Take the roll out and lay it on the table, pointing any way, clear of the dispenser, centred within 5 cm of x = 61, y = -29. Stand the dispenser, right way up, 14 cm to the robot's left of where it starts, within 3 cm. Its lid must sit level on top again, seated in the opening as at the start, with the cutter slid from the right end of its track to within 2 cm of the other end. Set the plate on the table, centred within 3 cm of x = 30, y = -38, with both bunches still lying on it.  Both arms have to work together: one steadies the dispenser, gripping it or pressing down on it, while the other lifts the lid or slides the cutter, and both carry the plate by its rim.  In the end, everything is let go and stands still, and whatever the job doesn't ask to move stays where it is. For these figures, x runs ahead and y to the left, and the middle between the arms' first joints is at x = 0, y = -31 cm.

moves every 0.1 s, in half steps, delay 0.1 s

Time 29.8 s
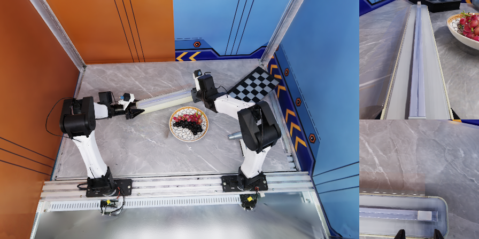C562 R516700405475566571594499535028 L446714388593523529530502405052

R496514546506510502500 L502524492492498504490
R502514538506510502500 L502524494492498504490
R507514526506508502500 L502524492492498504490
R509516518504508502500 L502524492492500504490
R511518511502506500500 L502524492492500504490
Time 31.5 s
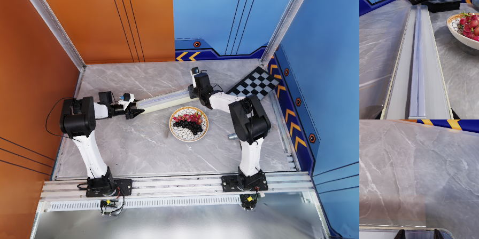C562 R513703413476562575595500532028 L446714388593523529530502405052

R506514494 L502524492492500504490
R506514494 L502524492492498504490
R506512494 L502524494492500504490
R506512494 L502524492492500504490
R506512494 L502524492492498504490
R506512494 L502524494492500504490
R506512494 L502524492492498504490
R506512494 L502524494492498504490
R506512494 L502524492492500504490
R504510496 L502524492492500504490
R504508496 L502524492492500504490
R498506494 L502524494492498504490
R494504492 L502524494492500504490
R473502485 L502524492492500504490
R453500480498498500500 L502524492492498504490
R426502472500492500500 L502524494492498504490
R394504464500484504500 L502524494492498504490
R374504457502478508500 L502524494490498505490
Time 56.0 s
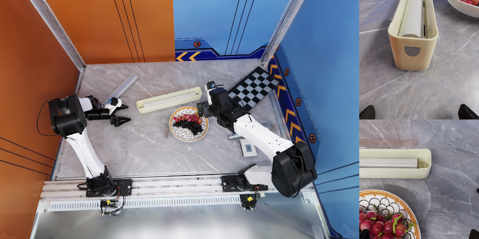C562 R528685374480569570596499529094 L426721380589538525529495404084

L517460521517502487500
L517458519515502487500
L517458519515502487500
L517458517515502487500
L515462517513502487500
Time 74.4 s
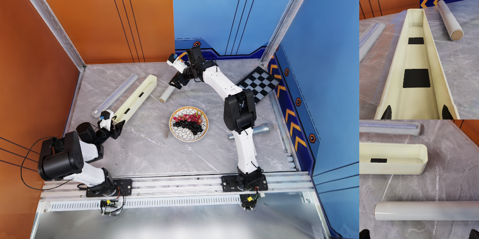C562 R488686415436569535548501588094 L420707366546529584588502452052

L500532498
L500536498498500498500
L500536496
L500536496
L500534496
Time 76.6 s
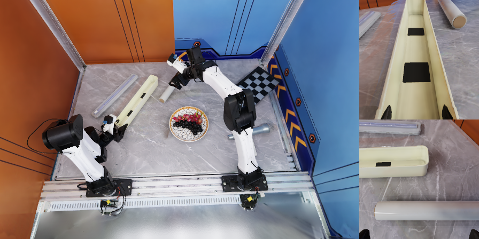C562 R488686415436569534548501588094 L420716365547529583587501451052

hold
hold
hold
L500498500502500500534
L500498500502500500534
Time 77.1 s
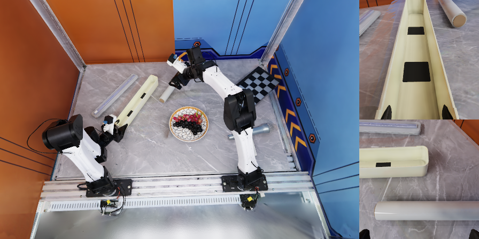C562 R488686415436569534548501588094 L420717365547529583587500450064

L500494500502498500520
L498490500
L496472498
L494454496
L494434494
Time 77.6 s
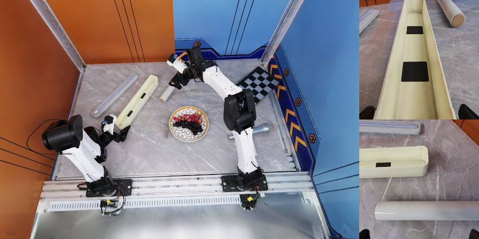C562 R488686415436569534548501588094 L420714365547529583587501450084

L493434488
L491448486492498496500
L491458488486500497500
L485472513480502499494
L478478533478502501494
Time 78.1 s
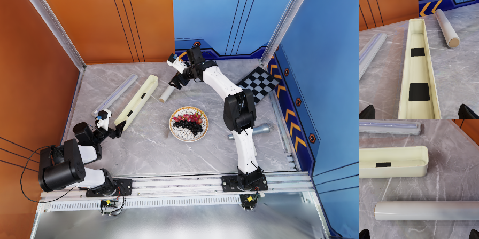C562 R488686415436569534548501588094 L418698367547527584586504450081

L465498564472504505485
L458510582468504510489
L451524597467506514483
L451526601465506518488
L451530599467506518483
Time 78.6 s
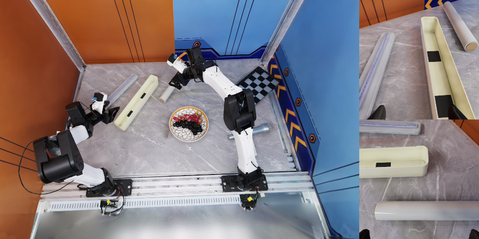C562 R488686415436569534548501588094 L410697385549541577584501446057

L453530595467504520489
L462540580469504516487
L470548568471504514492
L475558549479504511491
L478566539482502509495
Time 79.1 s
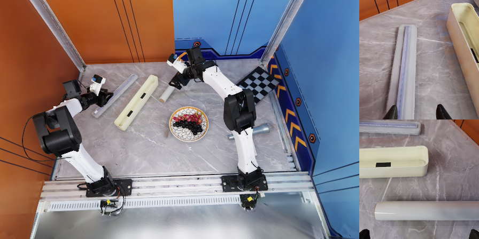C562 R488686415436569534548501588094 L401702404547556568582500443038

L483562527490502507495
L485552527494500506500
L487534523
L487518525502498506500
L489504521506498506500
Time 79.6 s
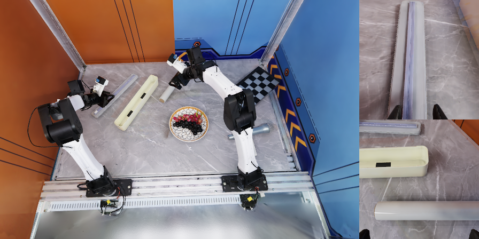C562 R488686415436569534548501588094 L400713406548561563582495442033

L491498519506498506500
L491496517506498506500
L493498514504498506500
L493498514504498506500
L493498512
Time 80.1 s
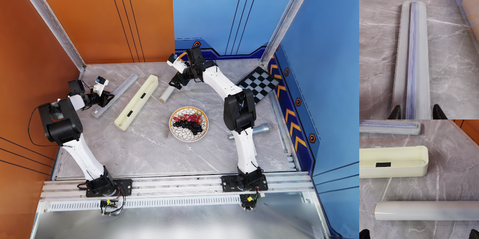C562 R488686415436569534548501588094 L399713407547561564582497443033

L495498512
L497500510
L498500506
hold
hold
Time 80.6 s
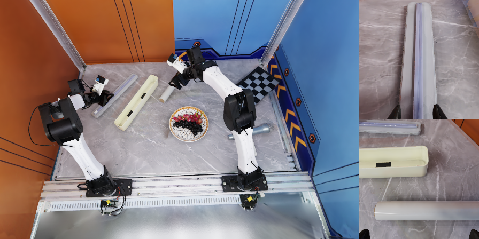C562 R488686415436569534548501588094 L398713409545560565582500443033

hold
L506500506
L509502510500502498500
L513510517
L515516521498502498500
L513528515
L506534508
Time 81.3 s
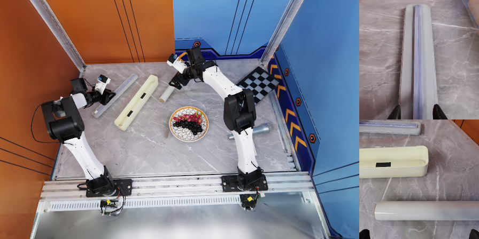C562 R488686415436569534548501588094 L401716412547561564581500441033

L500540500496498500500
L496542498
L498540496
L500542494494498500500
L501546488490498501500
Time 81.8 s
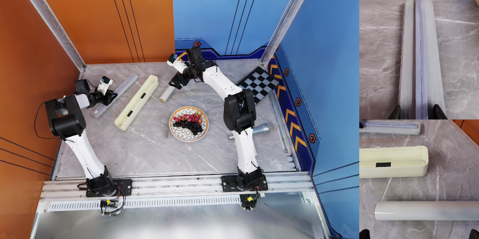C562 R488686415436569534548501588094 L401719414547559566581503441033

L501548484488498501500
L501548480486496501500
L501548478484496499500
L501548478482496499500
L501548476482496499500
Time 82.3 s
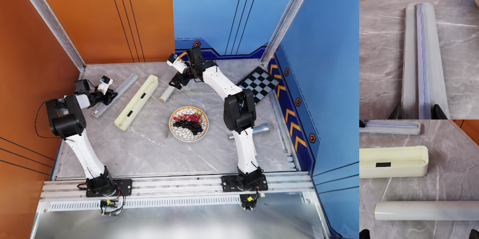C562 R488686415436569534548501588094 L401719415547558567580504440033

L501548476482496499466
L501548476482496499466
L499546476484496501487
L499546476482496499489
L497546476482496499489
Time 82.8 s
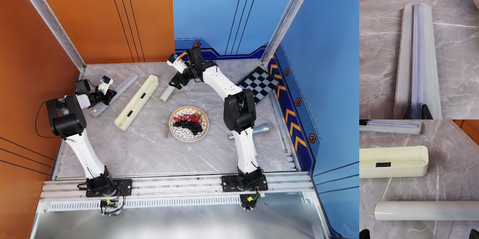C562 R488686415436569534548501588094 L401719415548557567580504440011

L497546476482496499489
L499540476482496499490
L499532474484496499490
L499512474484496499490
L499492476484496499490
L497468476486496499490
L497446476486496499490
L499426478490496499490
L497408484496496498490
L497392490
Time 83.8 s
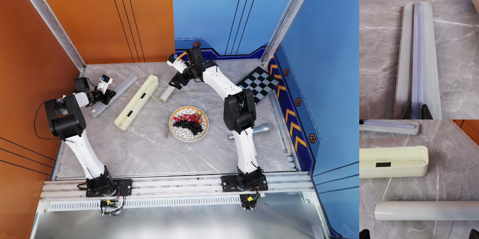C562 R488686415436569534548501588094 L401717412546563562581498442011

L498378498508500498490
L498370506512500497490
L498370508516502499490
L498386506516502499490
L500400504516502497490
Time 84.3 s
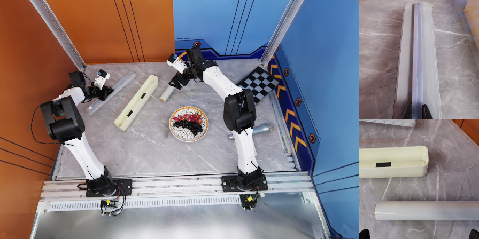C562 R488686415436569534548501588094 L401707412546565560582496442011

L500416504516502497490
L500420504516502499490
L500420508518502499490
L499418510520502499490
L499416512520502499490
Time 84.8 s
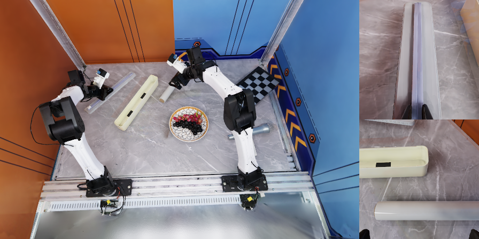C562 R488686415436569534548501588094 L401706411546566559581494442011

L499416512520502499490
L501422510520502499490
L502442506516502499490
L502472504508502498490
hold
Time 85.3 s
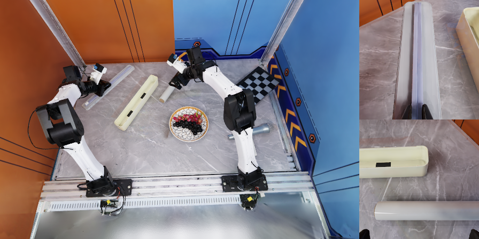C562 R488686415436569534548501588094 L402695412547561564581500441011

L498510500
L498512500
L496512500
L496512500
L498512500
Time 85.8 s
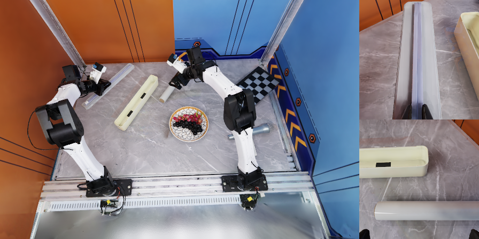C562 R488686415436569534548501588094 L402694412547560564581500441011

L498512500
L500512500
L500512500
L500512500
L500508500
hold
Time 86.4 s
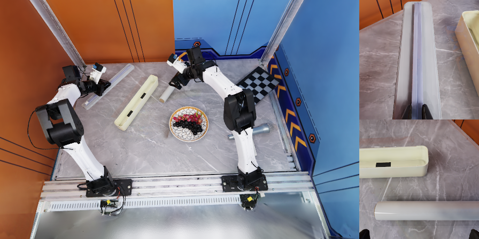C562 R488686415436569534548501588094 L402696412547560564581499441011

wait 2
L510500495
L520500491502498502490
L545500480502494506490
L566498466504490508490
L590478463509490512490
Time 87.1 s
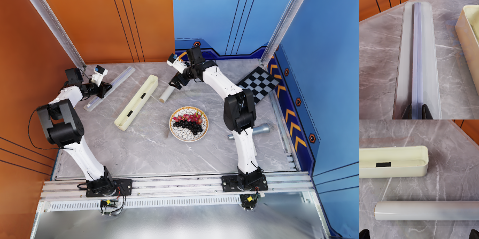C562 R488686415436569534548501588094 L406701408546563562582497443011

L593458471517488515490
L583454476521484517490
L577462474519480517490
L571472474517478515490
L565474477517478513490
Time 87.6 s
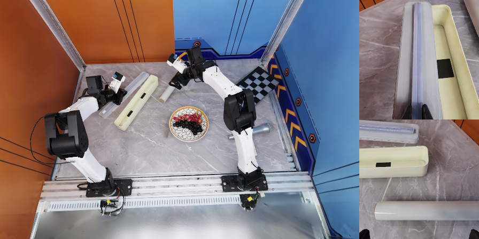C562 R488686415436569534548501588094 L427699400540563566583505445011

L543484486515480511490
L524490493515482509490
L502496502514484507490
L494500504512488505490
L490496507512490503490
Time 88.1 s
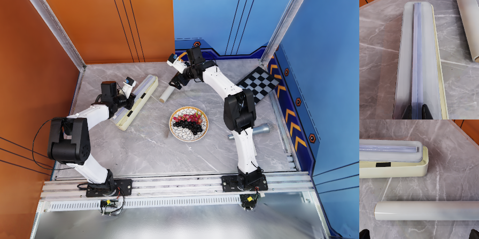C562 R488686415436569534548501588094 L434702397533563570586510450011

L496494506510494503490
L496496502508494504490
L498498500504496504490
L498498498504496504490
hold
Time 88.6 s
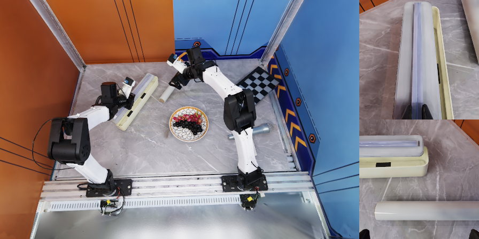C562 R488686415436569534548501588094 L434701398532561573587512452011

hold
hold
L500494500
L500492502
L500492502
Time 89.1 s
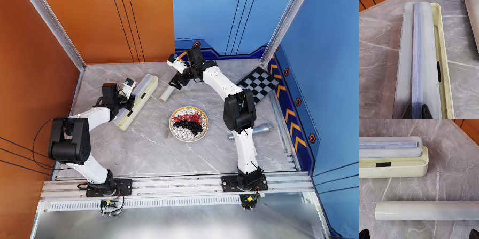C562 R488686415436569534548501588094 L433702398530561573587514453011

L500492500
L502494500
L502494498
L504496500
L504498498
L510508497502502498490
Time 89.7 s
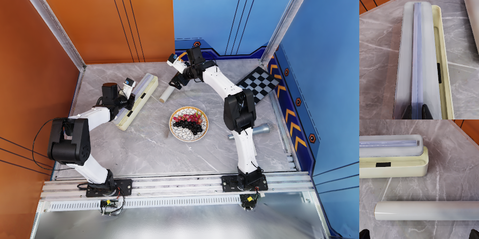C562 R488686415436569534548501588094 L434702398530560574587514453011

L514514497
L514518497
L512520501502502498490
L506526502
L502534502
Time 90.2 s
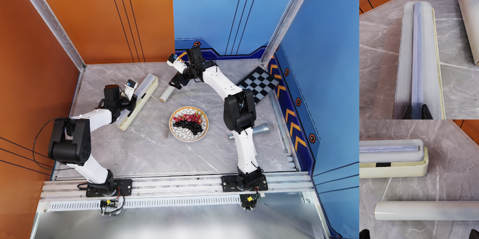C562 R488686415436569534548501588094 L436703397531558575587515453011

L502540502
L502544502
L502538502
L502532502
L502530500
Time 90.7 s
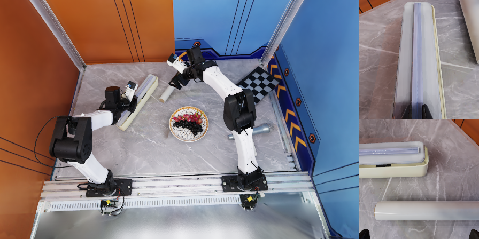C562 R488686415436569534548501588094 L436705397532557576587515453011

L500530498
L500532496494500500490
L500532496492500500490
L502534496492500500490
L504532496492500500490
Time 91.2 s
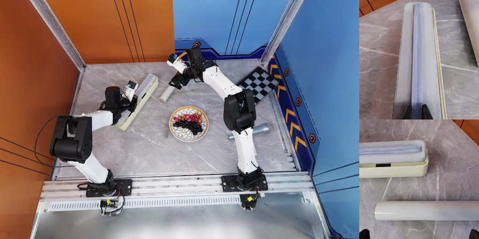C562 R488686415436569534548501588094 L436705398532556576587515453011

L508526496494500500490
L512522495492500500490
L514520493492500500490
L516520493492500500490
L516520493490500499490
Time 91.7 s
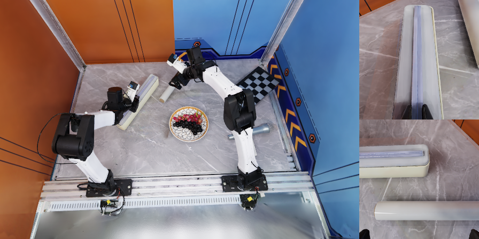C562 R488686415436569534548501588094 L439707399532555577587515453011

L516518493488500497490
L514518493486500495490
L514518493486500493490
L514520495483502489490
L516520493483502487490
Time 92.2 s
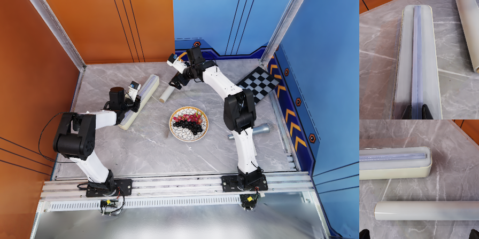C562 R488686415436569534548501588094 L440707399533555576588511454011

L516520493481504487490
L515520489481504487490
L513520489483504489490
L509518487483504491490
L507518490486506495490
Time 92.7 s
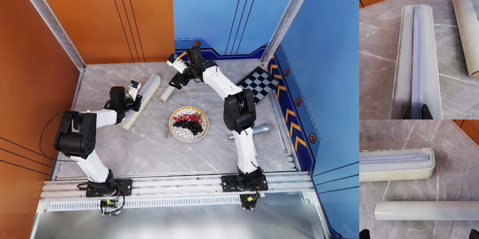C562 R488686415436569534548501588094 L442707399536556575589504454011

L507518490486506497490
L505518490488506497490
L503518490488504499490
L503518488488504499490
L503516488490502501490
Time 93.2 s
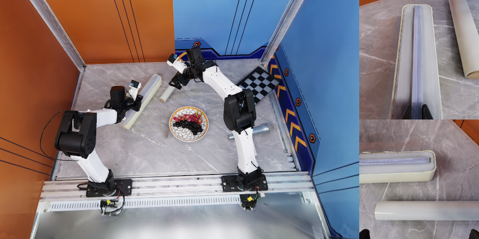C562 R488686415436569534548501588094 L443707399539556573588502452011

L499518488490502501490
L499518488492502500490
L497516488492500500490
L499516488492500502490
L499514490
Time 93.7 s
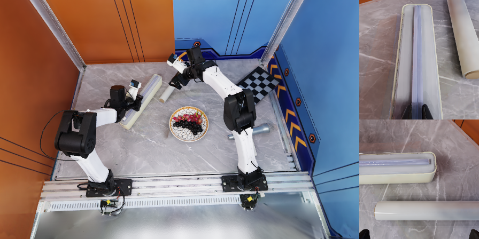C562 R488686415436569534548501588094 L443708399539557572588501452011

L498514492
L496514492
L496514492
L498514492
L498512492
L498512492
L498512494
L494504494496500500531
L492494496496500500531
L490486499498498502524
L478478505500494504500
L478460505500492502500
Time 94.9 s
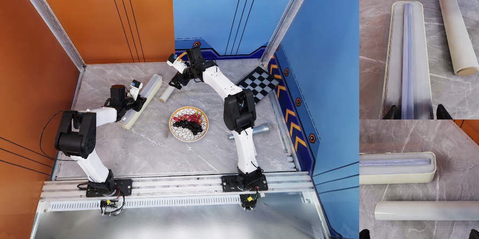C562 R488686415436569534548501588094 L445708398543559569585499448041

L478442507502492502500
L478422509506492502500
L481406511512492501500
L476394501522492499505
L474382493530492498505
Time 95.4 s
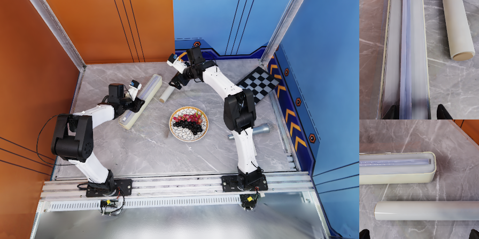C562 R488686415436569534548501588094 L443707391541569559586493450043

L462380472538492496511
L457390452542494496509
L453402436542496496514
L452406430544498496509
L454406430546500496514
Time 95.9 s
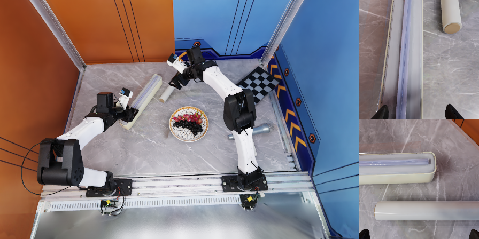C562 R488686415436569534548501588094 L434702372538569562588492454062

L456408428546502496509
L463414440544504498511
L469420448542504500507
L480430471538506502506
L487438487534506504500
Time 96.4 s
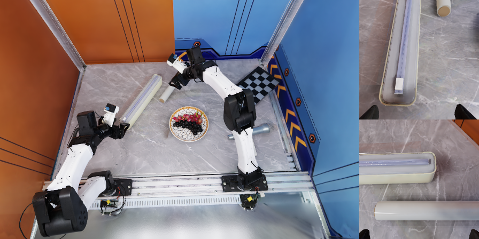C562 R488686415436569534548501588094 L425697352539563567589492456078

L493440510532506504500
L493442524534506506500
L494440532536504506500
L492436538538502508500
L490436539538500508500
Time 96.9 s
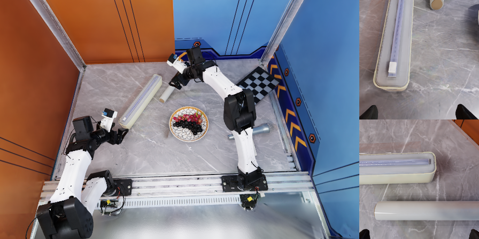C562 R488686415436569534548501588094 L426697348542564565588489454079

L490436541538500508500
L490438541536500508500
L490446539532500506500
L490456535528500506500
L492462530524500505500
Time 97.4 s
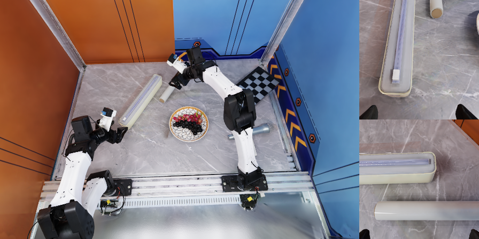C562 R488686415436569534548501588094 L425693351541559570588494453079

L495468524518500505500
L497476518514500503500
L497482512510500501500
L498488508506500502500
L500494504
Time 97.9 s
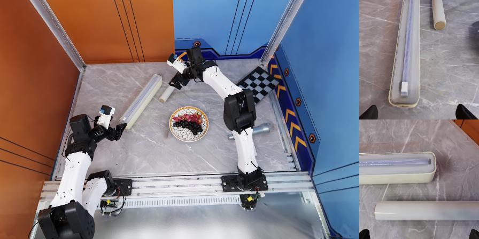C562 R488686415436569534548501588094 L425690354540553574588500453079

hold
hold
hold
hold
hold
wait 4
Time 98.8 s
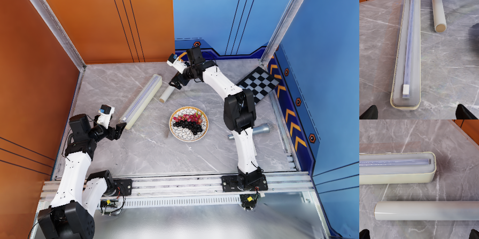C562 R488686415436569534548501588094 L425689354540553575588500453079

hold
hold
hold
hold
hold
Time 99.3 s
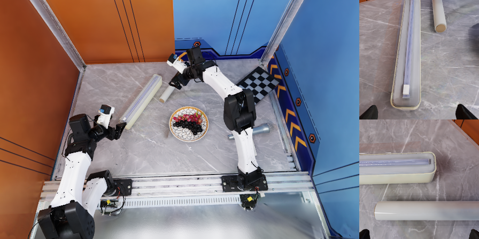C562 R488686415436569534548501588094 L425689354540553575588500453079

done
